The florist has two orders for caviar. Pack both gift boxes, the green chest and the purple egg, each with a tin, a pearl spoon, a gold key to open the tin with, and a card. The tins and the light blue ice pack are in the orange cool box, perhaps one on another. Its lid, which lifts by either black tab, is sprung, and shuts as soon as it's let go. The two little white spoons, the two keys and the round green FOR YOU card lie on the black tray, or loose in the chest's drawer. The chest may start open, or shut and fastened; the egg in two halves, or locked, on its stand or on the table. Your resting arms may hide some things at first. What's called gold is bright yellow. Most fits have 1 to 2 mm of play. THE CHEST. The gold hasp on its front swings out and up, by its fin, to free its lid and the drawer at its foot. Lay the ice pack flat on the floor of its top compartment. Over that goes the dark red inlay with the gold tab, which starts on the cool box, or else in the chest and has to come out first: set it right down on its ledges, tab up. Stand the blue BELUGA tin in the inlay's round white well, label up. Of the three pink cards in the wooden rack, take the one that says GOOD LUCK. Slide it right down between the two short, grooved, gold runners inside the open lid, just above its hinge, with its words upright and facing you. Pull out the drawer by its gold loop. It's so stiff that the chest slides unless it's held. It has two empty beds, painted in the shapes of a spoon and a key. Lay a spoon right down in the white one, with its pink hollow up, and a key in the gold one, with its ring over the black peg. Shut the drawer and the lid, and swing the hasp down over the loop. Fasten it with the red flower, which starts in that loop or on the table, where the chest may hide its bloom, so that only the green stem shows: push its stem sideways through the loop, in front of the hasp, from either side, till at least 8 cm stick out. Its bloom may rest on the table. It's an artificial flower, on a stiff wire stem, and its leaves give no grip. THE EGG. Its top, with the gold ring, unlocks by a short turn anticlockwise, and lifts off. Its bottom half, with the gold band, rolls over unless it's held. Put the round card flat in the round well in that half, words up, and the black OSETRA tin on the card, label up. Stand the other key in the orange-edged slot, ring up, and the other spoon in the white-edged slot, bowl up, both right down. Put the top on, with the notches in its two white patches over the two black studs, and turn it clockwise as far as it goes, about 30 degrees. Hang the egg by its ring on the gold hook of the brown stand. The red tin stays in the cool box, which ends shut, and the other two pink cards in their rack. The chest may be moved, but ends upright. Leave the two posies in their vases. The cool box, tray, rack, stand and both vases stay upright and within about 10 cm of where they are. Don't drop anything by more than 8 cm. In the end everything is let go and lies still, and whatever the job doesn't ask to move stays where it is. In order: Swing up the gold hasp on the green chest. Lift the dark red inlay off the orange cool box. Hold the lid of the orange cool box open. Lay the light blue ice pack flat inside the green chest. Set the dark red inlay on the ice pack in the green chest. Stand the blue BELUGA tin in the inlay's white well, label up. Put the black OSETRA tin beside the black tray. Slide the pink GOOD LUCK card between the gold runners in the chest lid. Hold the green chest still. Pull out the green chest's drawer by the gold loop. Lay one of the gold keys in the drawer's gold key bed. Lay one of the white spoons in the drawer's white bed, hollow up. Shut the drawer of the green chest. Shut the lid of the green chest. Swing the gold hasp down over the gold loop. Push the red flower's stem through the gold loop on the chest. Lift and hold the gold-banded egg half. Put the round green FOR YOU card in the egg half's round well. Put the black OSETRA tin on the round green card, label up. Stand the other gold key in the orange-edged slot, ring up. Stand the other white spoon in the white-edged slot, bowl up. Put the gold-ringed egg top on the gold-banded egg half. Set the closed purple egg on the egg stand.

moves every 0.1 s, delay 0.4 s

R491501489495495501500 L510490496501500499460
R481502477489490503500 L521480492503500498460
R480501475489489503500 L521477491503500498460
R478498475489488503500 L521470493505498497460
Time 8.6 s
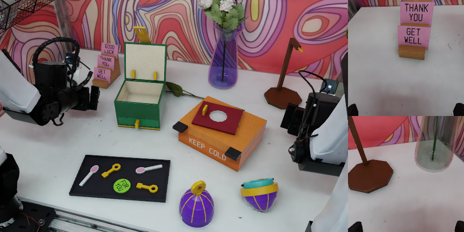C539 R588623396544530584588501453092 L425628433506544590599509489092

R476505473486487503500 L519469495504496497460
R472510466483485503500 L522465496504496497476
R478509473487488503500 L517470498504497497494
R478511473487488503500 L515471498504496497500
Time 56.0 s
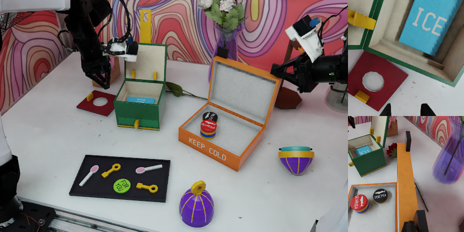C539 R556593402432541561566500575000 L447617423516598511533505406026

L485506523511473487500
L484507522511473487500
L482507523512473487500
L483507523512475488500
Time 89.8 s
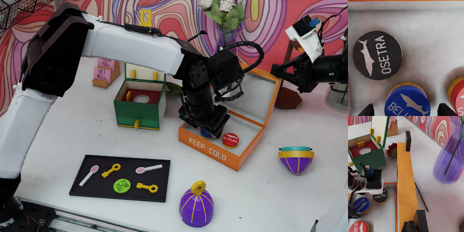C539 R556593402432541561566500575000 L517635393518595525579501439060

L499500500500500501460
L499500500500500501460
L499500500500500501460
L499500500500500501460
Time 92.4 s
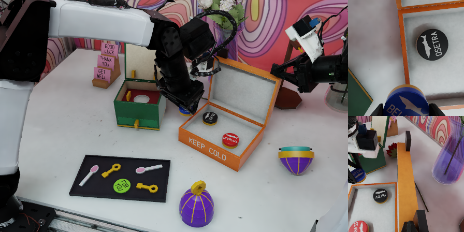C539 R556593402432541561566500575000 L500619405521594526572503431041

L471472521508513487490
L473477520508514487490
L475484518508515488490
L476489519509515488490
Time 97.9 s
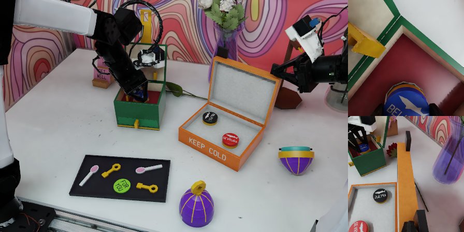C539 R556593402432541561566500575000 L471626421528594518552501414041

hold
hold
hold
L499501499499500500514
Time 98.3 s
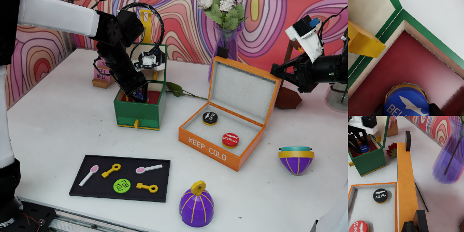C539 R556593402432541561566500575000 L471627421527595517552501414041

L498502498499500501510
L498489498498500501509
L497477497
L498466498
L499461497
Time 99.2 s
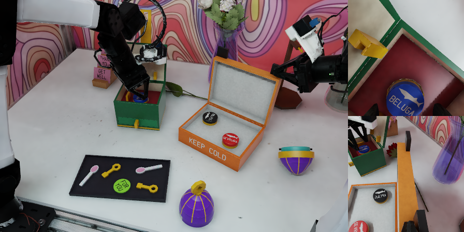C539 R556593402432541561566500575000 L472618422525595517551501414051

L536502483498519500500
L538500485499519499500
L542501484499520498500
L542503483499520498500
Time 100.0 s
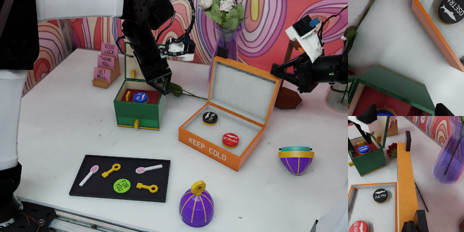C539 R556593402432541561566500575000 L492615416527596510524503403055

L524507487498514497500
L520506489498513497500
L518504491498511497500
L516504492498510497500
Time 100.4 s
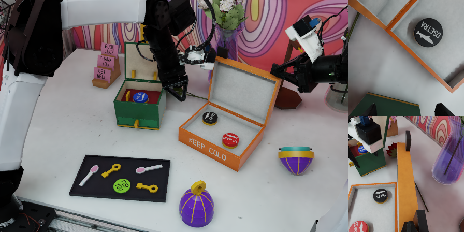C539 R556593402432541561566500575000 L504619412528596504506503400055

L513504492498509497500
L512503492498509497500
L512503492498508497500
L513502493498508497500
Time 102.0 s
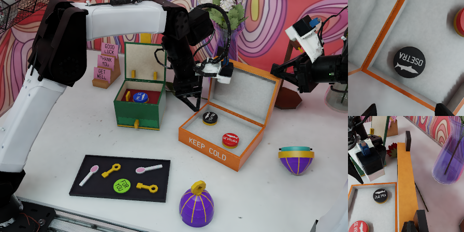C539 R556593402432541561566500575000 L512623409530595498488501401055

hold
hold
hold
hold
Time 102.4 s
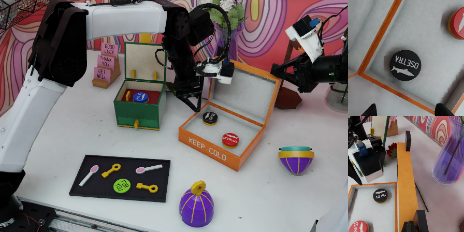C539 R556593402432541561566500575000 L513623408531595496487501401055

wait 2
L510506500
L518511499501499500500
L521514498
L515517498
L510514501
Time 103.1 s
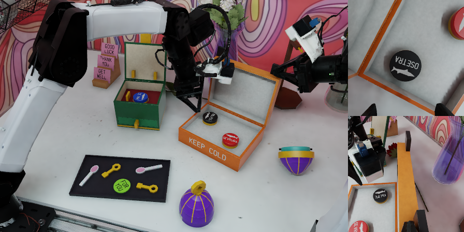C539 R556593402432541561566500575000 L515624409531595497486501401055

L505511505502497499500
L504511506502497499500
L502513504
L501513502
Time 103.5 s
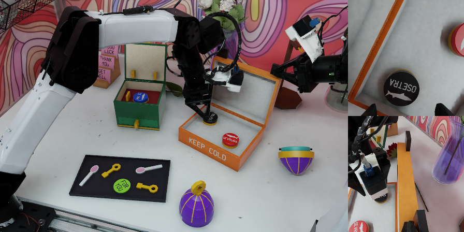C539 R556593402432541561566500575000 L520629406531595495484500401055

L501514501500497502500
L501516501500498502500
L500514501500498502500
L499511502500498502500
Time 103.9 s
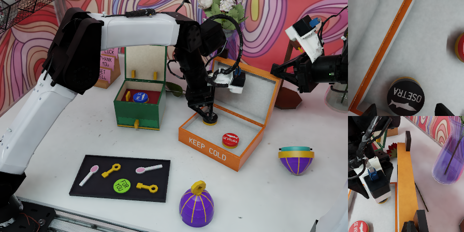C539 R556593402432541561566500575000 L521630407533594497485502401055

L498510501
L498509501
L498508501
L497508501500498502500
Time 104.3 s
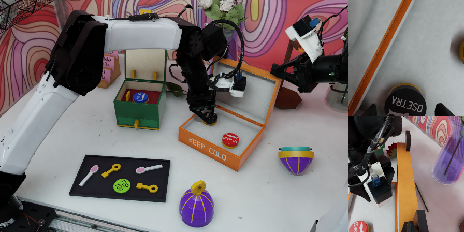C539 R556593402432541561566500575000 L522633407532595496485501401055

L497508500500498502500
L497508500500498502500
L497508500500498502500
L497506501
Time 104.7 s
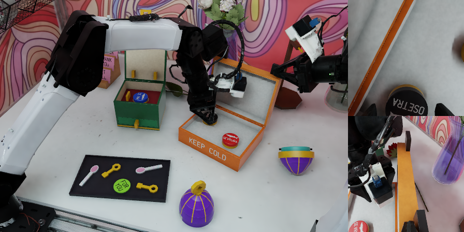C539 R556593402432541561566500575000 L522633407532595496485501401055

L498504501
L499502501
hold
hold
hold
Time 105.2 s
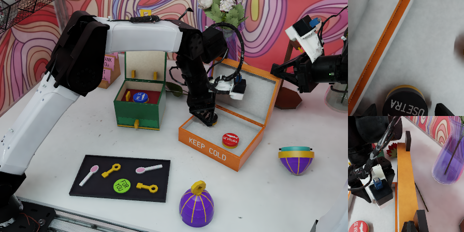C539 R556593402432541561566500575000 L522635407531595497486501401055

L500499500500500500460
L500499500500500500460
L500499500500500500460
L500500500500500500460
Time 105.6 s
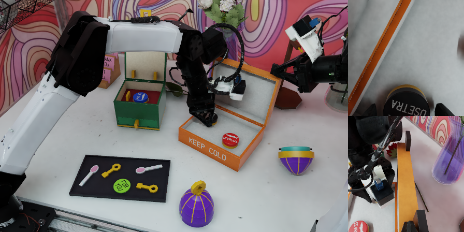C539 R556593402432541561566500575000 L521635407531595497487501401055

L500500500500500500460
hold
hold
hold
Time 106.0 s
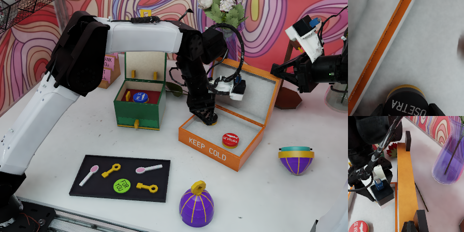C539 R556593402432541561566500575000 L521635407531595497487501401041

hold
L499490499
L498480498499500501490
L499470500500499501490
L501463502
L497471489500490501490
L491482475498482503490
L484487462498477503490
L487472461502475499490
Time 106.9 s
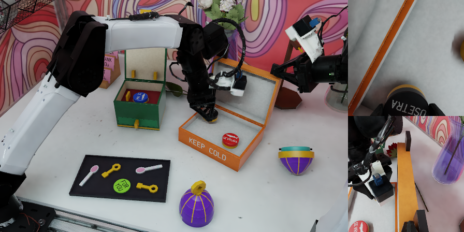C539 R556593402432541561566500575000 L522628408532595498487502401041

L496460477506479494490
L498459483507478491490
L493468481506476491490
L488478481504478494490
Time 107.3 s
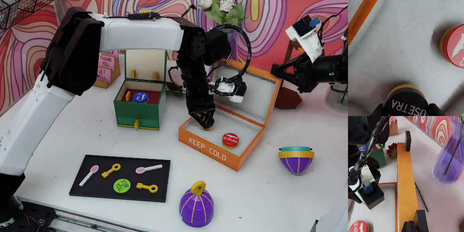C539 R556593402432541561566500575000 L515631394520598498506497400041

L488482478504478493490
L491485477505477491490
L491487480505480492490
L493494484505479491490
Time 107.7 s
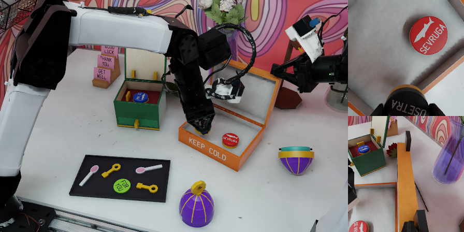C539 R556593402432541561566500575000 L511627386521598505523500403041

L497501489505478490490
L496504492504480491490
L501505497504482492490
L507503503505484491490
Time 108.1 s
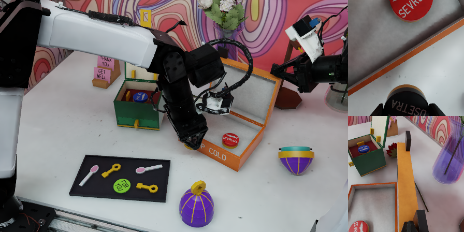C539 R556593402432541561566500575000 L506629376521597510539501408041

L508501506505486491490
L507500506504489492490
L507499506504493493490
L506500506503496495490
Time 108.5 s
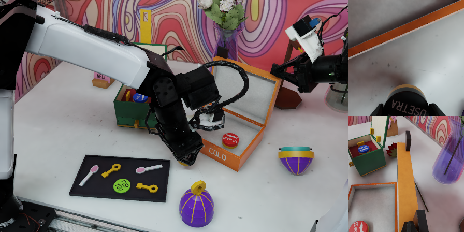C539 R556593402432541561566500575000 L502637371520597515555502416041

L505500505503498496490
L505501505503499497490
L503504504503499498490
L502503504502499498490
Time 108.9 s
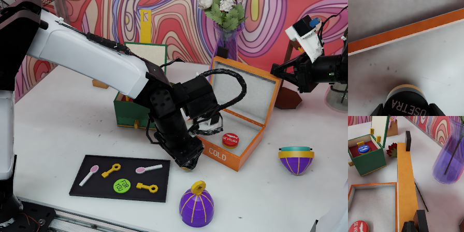C539 R556593402432541561566500575000 L503639371522596517560500420041

L501504504
L501504504
L502503504
L502502504
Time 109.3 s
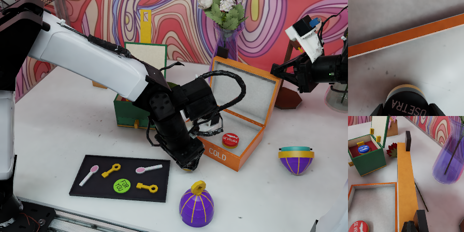C539 R556593402432541561566500575000 L503641372523596518560500420041

L502500504
L502498504
L501498504
L501498504
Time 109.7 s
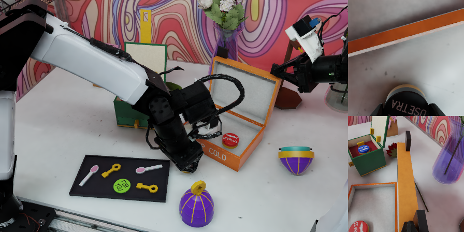C539 R556593402432541561566500575000 L503642372524595518560500420041

L500498504
L500498503
L500498502
L500498501
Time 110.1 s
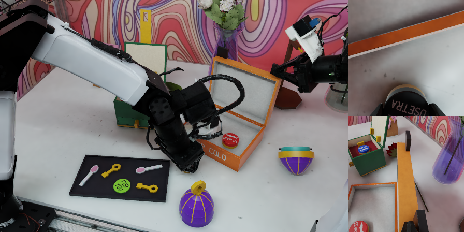C539 R556593402432541561566500575000 L504642372524595518560500420041

L500498501
hold
hold
hold
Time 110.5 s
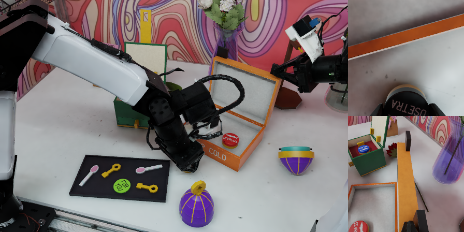C539 R556593402432541561566500575000 L504642372524595519561501420041

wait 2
L500499500500500501514
L499499500500500501512
L496491498500500501511
L493482496
L492474495
L493467495
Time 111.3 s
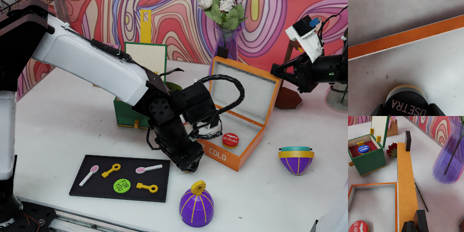C539 R556593402432541561566500575000 L504642372524595520561501421052

L487467505503498498530
R501500501 L480469516505496497530
L479476518505496498516
R492500489 L472481523505495499500
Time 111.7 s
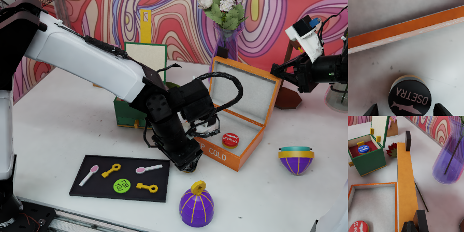C539 R556593402432541561566500575000 L501638372523595519561501421052

R483500477 L469484525506496500500
R476499466 L465482527507496500500
R480496473 L474483521506498500500
R479500475 L476483522506498499500
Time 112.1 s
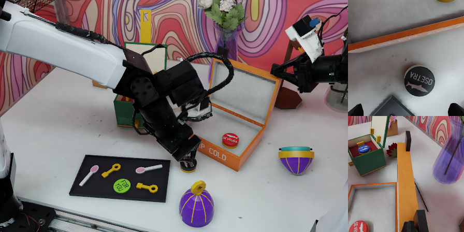C539 R556593401432541561566500575000 L495629376526593525565502424081

R479506475501501499500 L473485523505498499500
R475512469 L467484527506498498500
R482506479 L477485521505499498500
R484508483503502499500 L480485521506500498500
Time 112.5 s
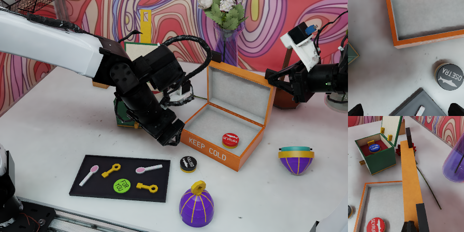C539 R550593393431540560566500575000 L488624383527591531569505428081

R485513483503502499500 L479486523506500497500
R481521476502502499500 L472485529507498497500
R486513484503502499500 L480486523506499497500
R488515488504502499500 L484486523506501496500
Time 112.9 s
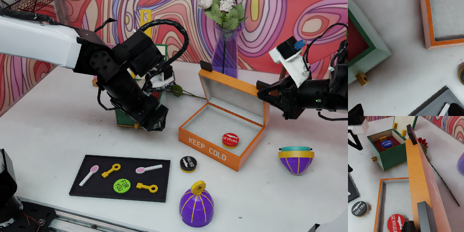C539 R543597384431541560566501575000 L479619390527589537572506431081

R489519490504502499500 L483488525506501495500
R486527485503502499500 L476488531507500494500
R491519491503503498500 L484488524506501495500
R493518494505502498500 L488487524507502494500
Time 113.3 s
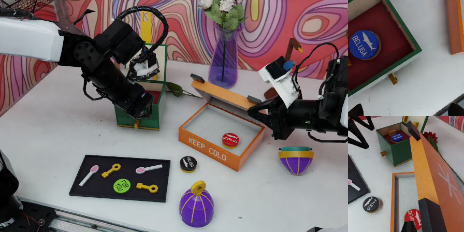C539 R536605375431540560566501576000 L469616400526586544577509436081

R494519498506502498500 L488488527507502494500
R492527495506501499500 L481488534508500493500
R494519498506501499500 L486489527507501494500
R496512502506501499500 L489489528507502494500
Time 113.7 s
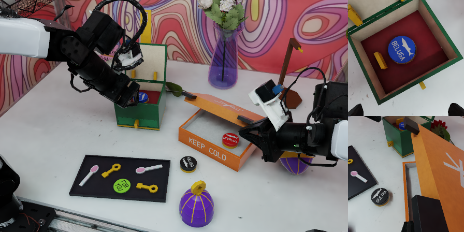C539 R533613370431542559566503575000 L462614407526583549580510440081

R498506506507501499500 L490489530508503493500
R498507505507501499500 L485490537509501493500
R498504504506500499500 L490493530507502494500
R498503504507500499500 L493497531507502495500
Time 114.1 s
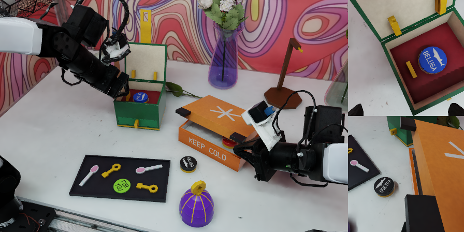C539 R531623366431543559566504575000 L454612416527580554583510445081

R497503505507499500500 L493499535506502494500
R497506504506499500500 L488499542508500494500
R497502504506499500500 L492496535507501494500
R500499502506499500500 L495491538509501494500
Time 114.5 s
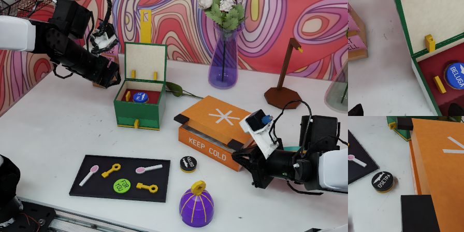C539 R530627366432543560567503574000 L448610425528575560586509449081

R502499500506499500500 L497488542510501493500
R504502497504499500500 L493488551511500492500
R502501496504499500500 L496487542510500493500
R507495492504498500500 L498487542511500494500
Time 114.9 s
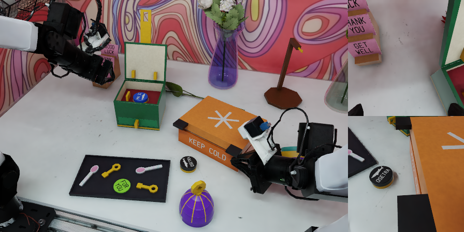C539 R530631366432542560567503574000 L442614434527573562588507453081

R512490487504498500500 L500486545511500494500
R517488482503498500500 L497488553511499493500
R509490483501496501500 L496489543510499494500
R499495486499495502500 L498489540510499494500
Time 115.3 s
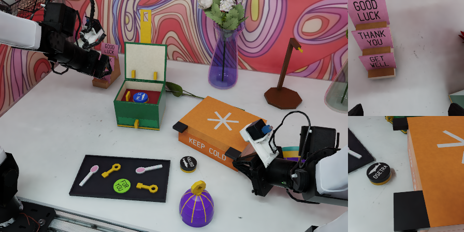C539 R532632365433542561568501574000 L438615445527569567591505458081

R494499490499494502500 L501488537509499494500
R493498493500495502500 L502488540509499494500
R495496496501496501500 L501490535508499494500
R496495498502497501500 L501490529507499495500
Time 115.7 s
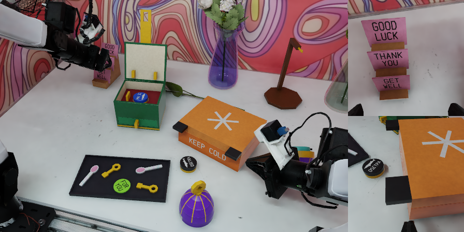C539 R538630362435542563569499572000 L435615458527564572592505462081

R498495500 L502490526507499495500
R499496501 L503490524507500496500
R499497501 L502491522506500496500
L502492521506500496500
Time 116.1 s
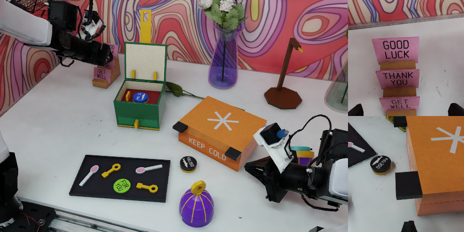C539 R537630360433542561567500574000 L435615465526561575594503465081

L501492520505500497500
L501492520506500497500
L500492519505500497500
L500493516505500497500
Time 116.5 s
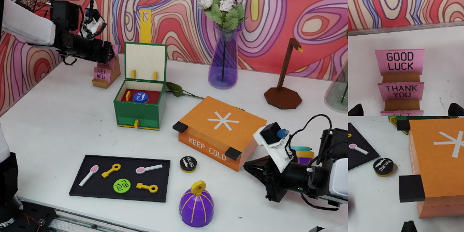C539 R537629360432541561567500575000 L436615469526559576594502466081

L500493513504500498500
L500493511504500498500
L500493511504501498500
L500493511504501498500
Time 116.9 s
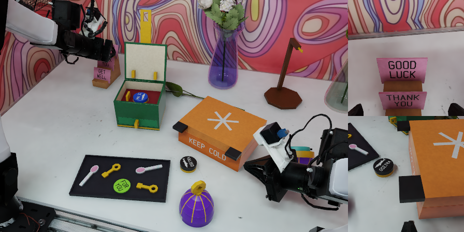C539 R537629360432540561567499575000 L436615472527558577594501467081

L500493511504501499500
L500494509504501499500
L501496505
L502498502
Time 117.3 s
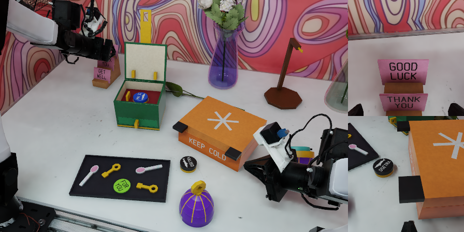C539 R537629360432540561566499575000 L436614473526557578594501467081

hold
hold
hold
hold
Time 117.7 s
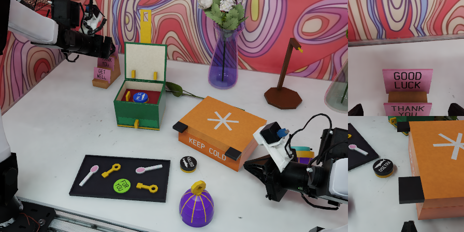C539 R537629360432540561566499575000 L436613474527554580594501467081

hold
L504502508
L507504514499501500500
L508505515
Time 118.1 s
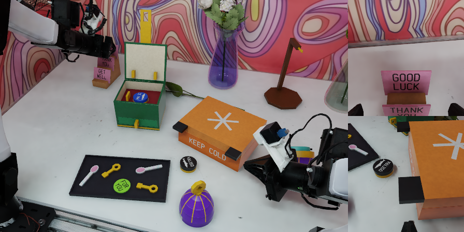C539 R537629360432540561567499575000 L436613474528554580594501466081

L508507511
L508509506
L508509504
L507510503
L506510503
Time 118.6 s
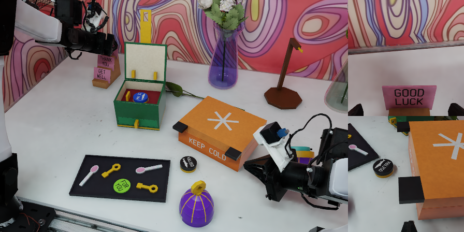C539 R537629360432540561567499575000 L437613480528552580594501466081

L505509501
L505509501
L506509501
L507508502
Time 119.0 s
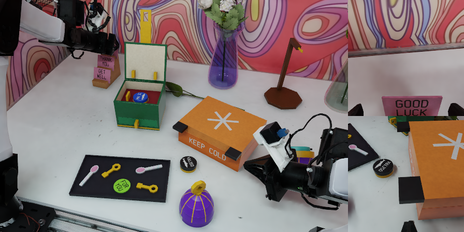C539 R537629360432540561567499575000 L438615483528552580594501466081

L506508499
L506506497
L505505496
L505505496
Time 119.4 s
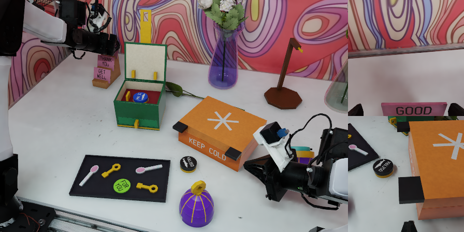C539 R537629360432540561567499575000 L438616485528553580594501466081

L505505496
L505505496
L503504497
L500503499
L498502500
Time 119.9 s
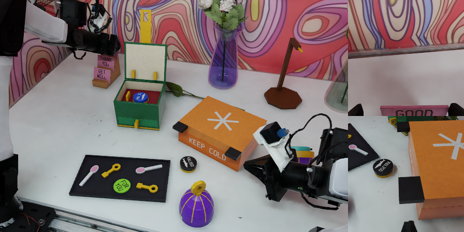C539 R537629360432540561567499575000 L438616485528553580594501466081

L498501500
hold
hold
L499500500500500500495
